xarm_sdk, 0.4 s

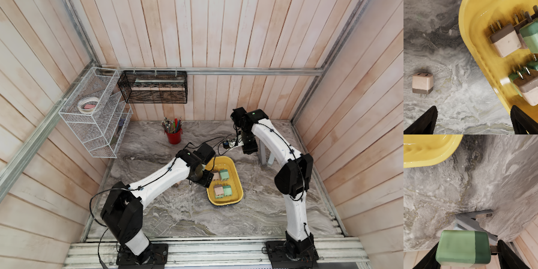R 420 -170 163, 16 -21 -97, 98 12 14, 64. L 272 77 129, 22 -10 -97, -41 -91 0, 88. Camera -83 71 880, 63 -2 -77, -2 -100 0
right.set_servo_cartesian([419.8, -169.6, 163.2, 171.8, 12.8, 95.2])
right.set_gripper_position(587)
left.set_servo_cartesian([271.7, 76.7, 129.2, 180.0, -13.9, -23.9])
left.set_gripper_position(798)

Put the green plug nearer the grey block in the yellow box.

right.set_servo_cartesian([298.3, -103.2, 155.8, 178.2, 8.1, 104.0])
right.set_gripper_position(218)
left.set_servo_cartesian([299.7, 182.8, 110.8, 180.1, -14.9, 27.0])
left.set_gripper_position(802)
